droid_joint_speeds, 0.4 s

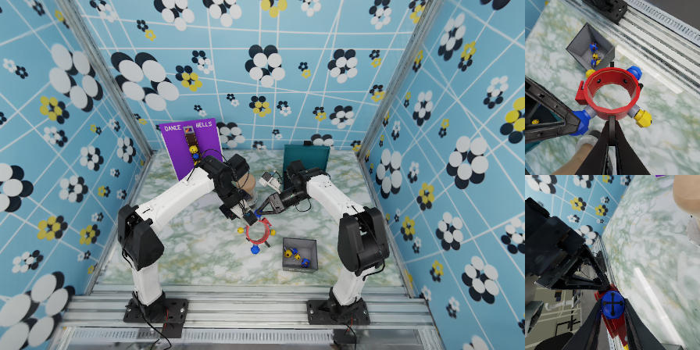R joints 20 102 81 -61 -63 -18, 275 -45 199, -24 86 -44, 54 -26 -80, 29. L joints -39 110 106 -80 28 101, 250 4 192, -22 -42 -88, -64 74 -19, 8. Camera -110 -53 880, 63 1 -78, 1 -100 0

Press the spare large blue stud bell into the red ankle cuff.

[0.00, 0.02, 0.01, -0.02, -0.01, -0.03, 1.00, 0.00, 0.01, 0.01, -0.01, 0.00, 0.00, 1.00]
